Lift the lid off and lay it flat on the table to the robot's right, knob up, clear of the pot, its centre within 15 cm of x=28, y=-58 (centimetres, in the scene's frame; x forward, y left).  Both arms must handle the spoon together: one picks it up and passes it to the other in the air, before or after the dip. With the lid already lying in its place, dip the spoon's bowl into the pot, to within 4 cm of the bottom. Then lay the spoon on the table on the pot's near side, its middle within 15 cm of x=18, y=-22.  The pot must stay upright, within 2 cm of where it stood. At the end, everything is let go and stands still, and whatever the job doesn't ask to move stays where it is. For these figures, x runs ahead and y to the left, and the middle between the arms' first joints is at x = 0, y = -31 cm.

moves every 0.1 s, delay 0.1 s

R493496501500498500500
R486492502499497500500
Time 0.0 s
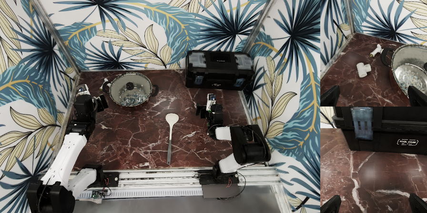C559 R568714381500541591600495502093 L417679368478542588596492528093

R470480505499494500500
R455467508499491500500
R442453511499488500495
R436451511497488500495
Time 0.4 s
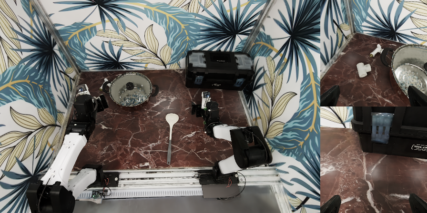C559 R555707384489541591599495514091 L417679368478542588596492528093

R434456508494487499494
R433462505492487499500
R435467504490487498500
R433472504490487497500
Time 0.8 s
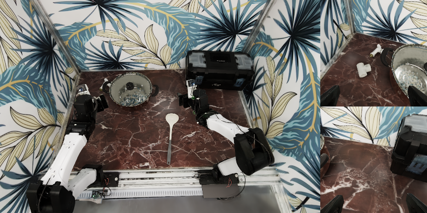C559 R530688388473540587595496532086 L417679368478542588596492528093

R430485505489487497495
R427494504489486496495
R424504505490486496494
R420508506491485497500
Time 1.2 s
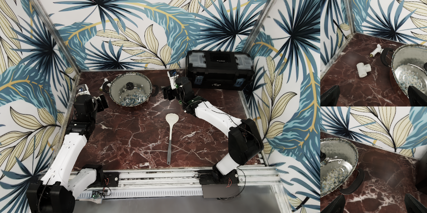C559 R505681391460546579588496547079 L417679368478542588596492528093

R418510506492485498500
R416509507492484499500
R423507506493485499500
R430506504494486499500
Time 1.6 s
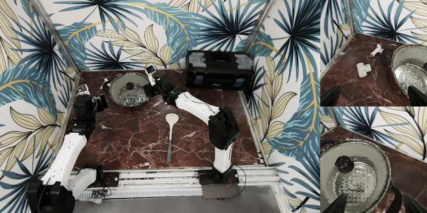C559 R481683395450551570581498559078 L417679368478542588596492528093

R449507500495489498495
R463507497495491498495
R480508495496494497500
R490506495497496498500
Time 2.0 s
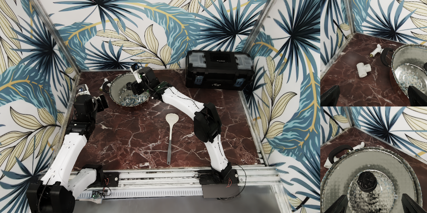C559 R464684397443553562574501567073 L417679368478542588596492528093

R495505495498498498500
R496504496
R495502497
R495501497
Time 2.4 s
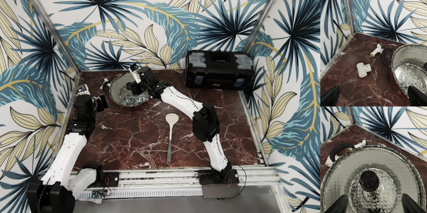C559 R464684396443555561574501568073 L417679368478542588596492528093

R495502497
R497502498
R498502499
hold
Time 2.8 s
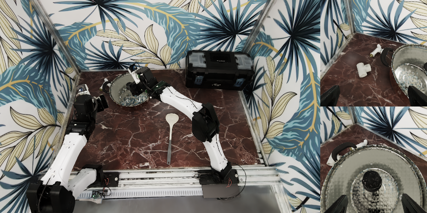C559 R463685396443555560573500569073 L417679368478542588596492528093

hold
hold
hold
R497503503
R494507506
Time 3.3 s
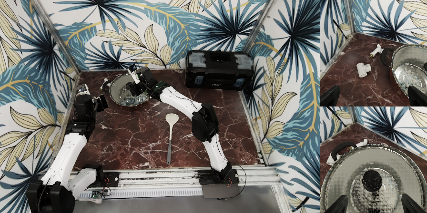C559 R463685396443555560573500569073 L417679368478542588596492528093

R487517511
R482525515
R480529517
R480528516
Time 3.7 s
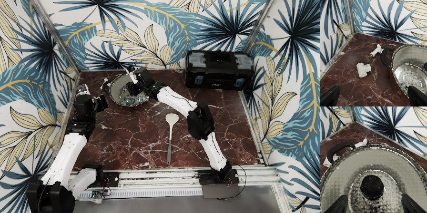C559 R458692400443557560573500569073 L417679368478542588596492528093

R485519513
R489510511
R493500507503500503500
R496496506503500503500
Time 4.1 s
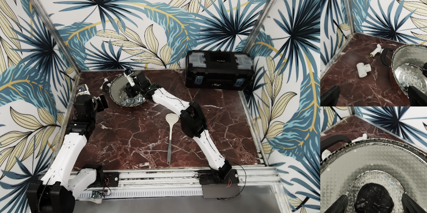C559 R454699403443557559572500569073 L417679368478542588596492528093

R497497504
R498498503
R498499503
R499499503
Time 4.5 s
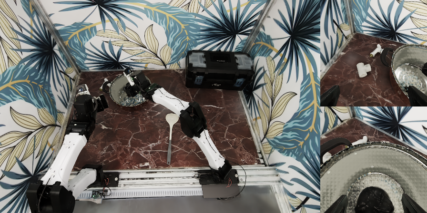C559 R454699403443556560572500569073 L417679368478542588596492528093

R499499503501500501460
R499499502501500501460
R499500502501500500460
R501502501500500500460
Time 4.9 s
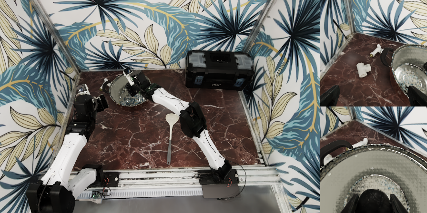C559 R453698403442555560572500569042 L417679368478542588596492528093

R501502501499501500460
R501502501499501500460
R501498501
R501494501
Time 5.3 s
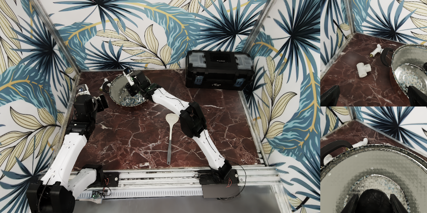C559 R453698403442555560572500569042 L417679368478542588596492528093

R502482499
R504471497
R509458492
R512446489
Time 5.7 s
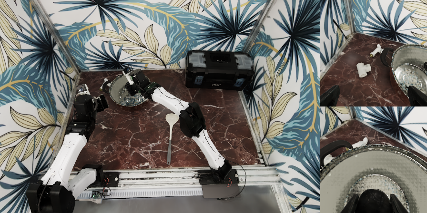C559 R453697403443557559572500569042 L417679368478542588596492528093

R512443488502500502490
R513440487503500503490
R511440489505500505490
R508439491506500506490
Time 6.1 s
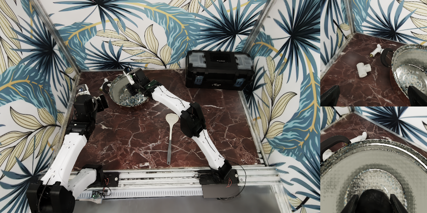C559 R456697401446563556572500569042 L417679368478542588596492528093

R506439494507500507490
R504439496508500508490
R504439496508500508490
R504439497508500508490
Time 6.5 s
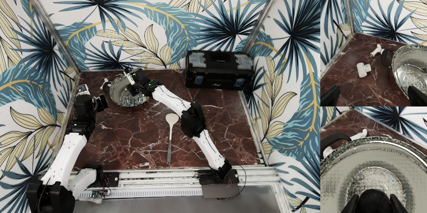C559 R457697400446564555572501569042 L417679368478542588596492528093

R503440497509501508490
R502442499509501508490
R500449501509500508490
R498461501507500507490
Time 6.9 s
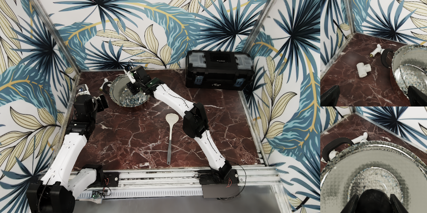C559 R458690399445562556572501569042 L417679368478542588596492528093

R496477502505500505490
R496492503503500503490
R496501502
R497504502
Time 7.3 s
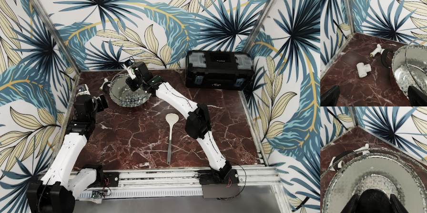C559 R458681399442556559572501569042 L417679368478542588596492528093

R498504502
R499505502
R499505502
R499506501
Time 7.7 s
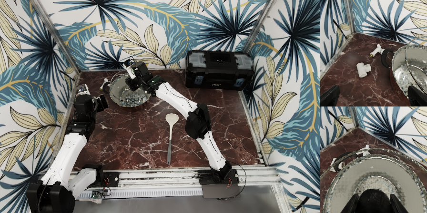C559 R457680399442555560572501569042 L417679368478542588596492528093

R499506501
R500506501
R500506501
R500506501
R500506501
R500506501
R500506501
R506506498
R513507496499501499490
R531507490499503499490
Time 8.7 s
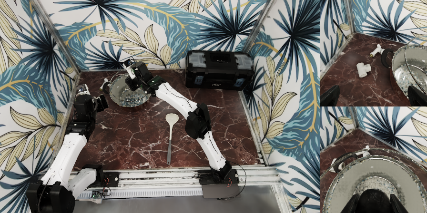C559 R457684399442556560572501569042 L417679368478542588596492528093

R549496484500504500490
R566473479504506503490
R575452483508508508490
R581458482508509507490
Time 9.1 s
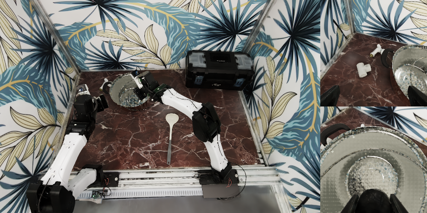C559 R471693392447563557574500568042 L417679368478542588596492528093

R578467482507508506490
R575477479506507505490
R574486477504506504490
R573490474503505503490
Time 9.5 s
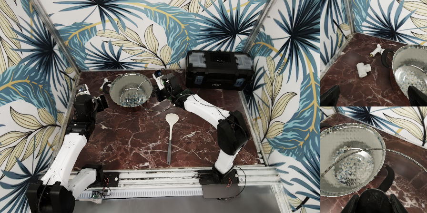C559 R501687386453559566582500558042 L417679368478542588596492528093

R572491473503504502490
R572491473504504502490
R571493473504503502490
R568502472503503501490
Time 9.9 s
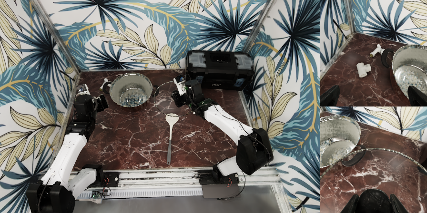C559 R523686379458557570586501551042 L417679368478542588596492528093

R564511472502502501490
R558526471500501500490
R554537472499500501490
R549545474500499501490
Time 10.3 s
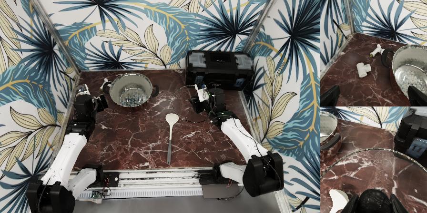C559 R550692371466556576591500541042 L417679368478542588596492528093

R545547475501499501490
R536546479502498501490
R527544483504496501490
R514539490505494502490
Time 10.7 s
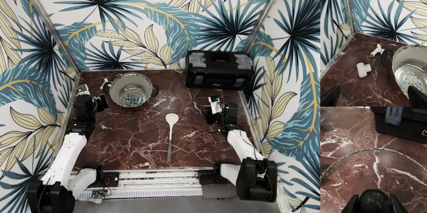C559 R567708365472559576594501534042 L417679368478542588596492528093

R505539494505493502490
R497531496504493502490
R493522498504493502490
R492510500505494502490
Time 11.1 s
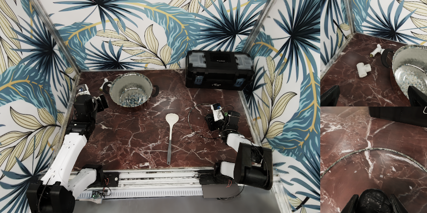C559 R571723363471559576594501535042 L417679368478542588596492528093

R493505500504495502490
R493504496502495502490
R493505493500495503490
R492508491498496503490
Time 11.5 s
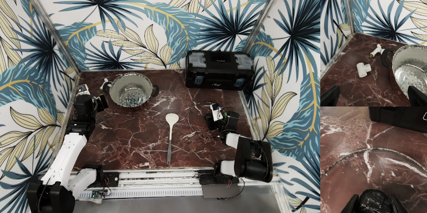C559 R571722365471554579593498536042 L417679368478542588596492528093

R492510490497496504490
R492511489496496504490
R493511489496496504490
R494510490496497503531
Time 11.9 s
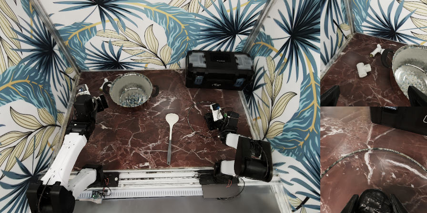C559 R570722364469554579593499537042 L417679368478542588596492528093

R495507493497498502531
R497504496498499501528
R499510493495500501500
R501513492493501501500
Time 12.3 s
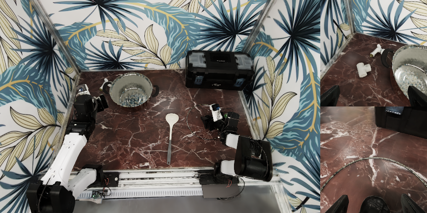C559 R569720365466550579591498540072 L417679368478542588596492528093

R501513492493502500500
R501512492493502500500
R501510494495502500500
R502507496497502500500
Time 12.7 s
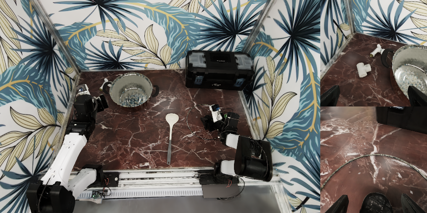C559 R569723363466553577592501540072 L417679368478542588596492528093

R502504498
R501503498
hold
hold
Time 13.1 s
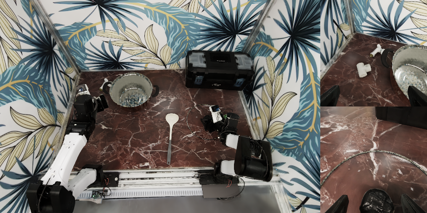C559 R569723363466554577592501539072 L417679368478542588596492528093

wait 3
R501494499 L507503496
R502489497 L513506492499502500500
R503474494 L528513481499503501495
R503462492 L539520472498504501495
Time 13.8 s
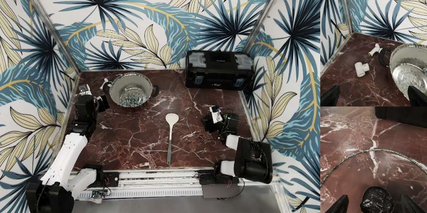C559 R570722361468555577593501538072 L421680366480542588597492525092

R502452493 L552526462497505502492
R501451492498497501500 L554529458497503502494
R498464491495497502500 L554532455497501503492
R496477490494497502500 L550533455497499503495
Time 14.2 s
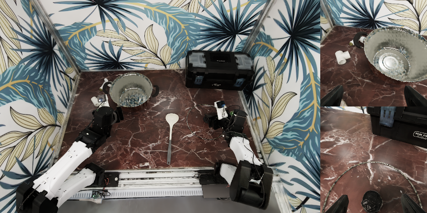C559 R572706361470551581593497537072 L443687356493545589599494510083

R494492491494497502500 L547533456498497503492
R495497493495497502500 L546533457498496503494
R496496497498497501500 L546531458499496503492
R497492500 L548525460501497501495
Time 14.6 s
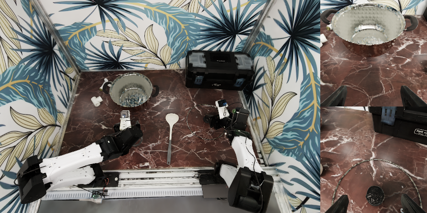C559 R572705359469556577593501537072 L466699340501551586600499500073

R498489503502498500500 L552517463503497498492
R498488503503498500500 L554517463503498498494
R498489503503498500500 L555520463502500499492
R498494502 L555521462502501499495
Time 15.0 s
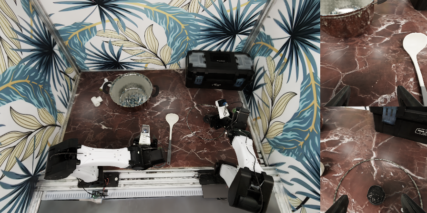C559 R571703359467555577592501538072 L491710324505554584600501493062

R499497500 L550524466502502500494
L546526469502502501500
L532528478503501502500
L522528485503501502500
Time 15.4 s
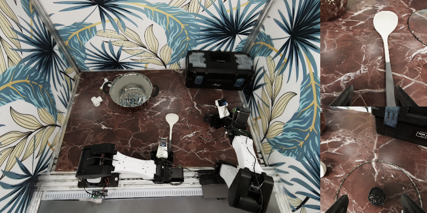C559 R571703359466555577592501539072 L508719314510555583599499489057

L508522493503500502500
L502516498503500501500
L500507500503500501500
L499504500503500502500
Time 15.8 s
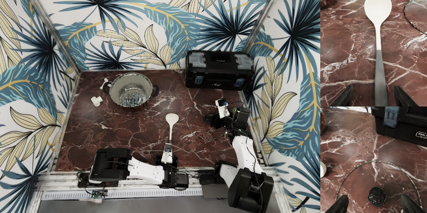C559 R571702359466555577592501539072 L512727311510555583599499488056

L496503500503500503500
L495503501503500504500
L495502501503500504500
L495502501504500504500
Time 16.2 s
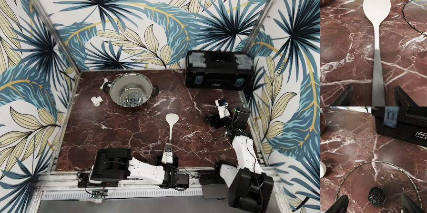C559 R571702359467555577592501539072 L512727311511555583599497489056

L495501501503500504500
L496500501503500503500
L497498501502500502500
L498498501
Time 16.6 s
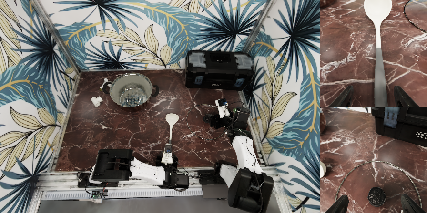C559 R571702359467555577592501539072 L512728311510554584599500489056

hold
hold
hold
hold
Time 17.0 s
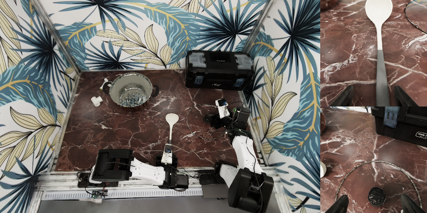C559 R571702359467555577592501539072 L511728312509553584599501489056

hold
L503503499
L505505498
L508511497
L510515496
L509517497
L509517498
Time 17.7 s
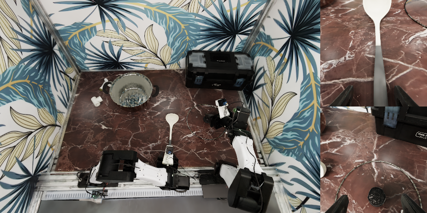C559 R571702359467555577592501539072 L512731311508553584599504488056

L507512499500499497500
L507508499500499496500
L506505499499500497500
L504505499
